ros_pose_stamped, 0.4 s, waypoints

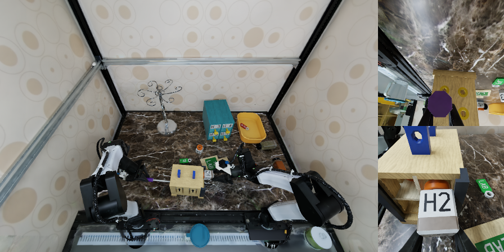R 192 -62 97, -2 92 -40, 100 0 -5, 38. L 166 278 119, -14 -53 -84, 99 -9 -10, 17. Camera -137 68 883, 65 0 -76, 0 -100 1
right_pose: {position: {x: 0.1920, y: -0.0623, z: 0.0970}, orientation: {x: -0.602, y: -0.581, z: -0.373, w: 0.401}}
right_gripper: {position: 0.0380}
left_pose: {position: {x: 0.1664, y: 0.2781, z: 0.1193}, orientation: {x: 0.699, y: 0.656, z: -0.240, w: 0.153}}
left_gripper: {position: 0.0175}

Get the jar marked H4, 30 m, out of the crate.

right_pose: {position: {x: 0.1919, y: -0.0635, z: 0.1022}, orientation: {x: -0.691, y: -0.557, z: -0.340, w: 0.312}}
right_gripper: {position: 0.0320}
left_pose: {position: {x: 0.1667, y: 0.2780, z: 0.1193}, orientation: {x: 0.699, y: 0.656, z: -0.240, w: 0.153}}
left_gripper: {position: 0.0000}
